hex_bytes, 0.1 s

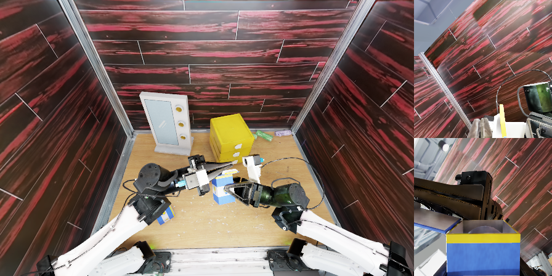R 57 465 220, -93 -36 4, -26 76 60, 49. L 56 377 237, 93 -33 13, 31 55 -78, 0. Camera 882, 1 75 66, 100 -1 0

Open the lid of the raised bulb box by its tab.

80080080080080080077180F8177F580C808809FFF
